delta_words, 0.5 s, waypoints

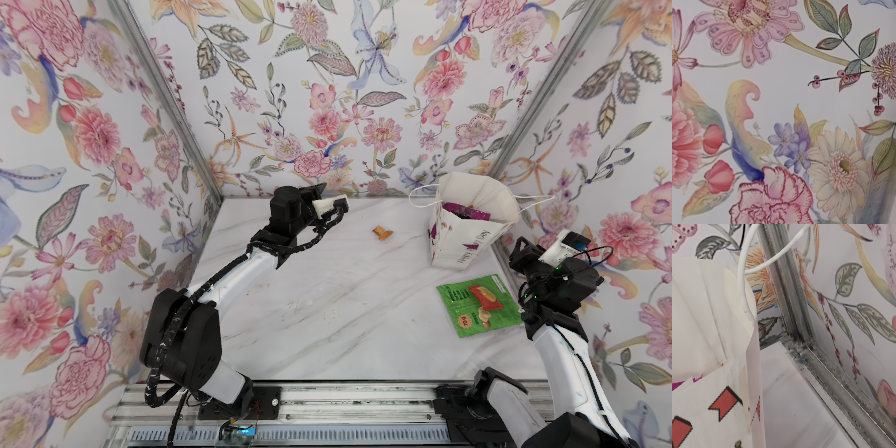R 510 549 383, 32 18 93, 89 28 -36, 44. L -29 506 530, 50 18 84, 32 87 -37, 57. Camera 799, 0 77 64, 100 0 0

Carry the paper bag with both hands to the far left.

R right 16 up 46 away 38 tipaway 16 cw 3 tipleft 3 close 1 L right 71 up 1 away 3 tipaway 8 cw 5 tipleft 6 close 2
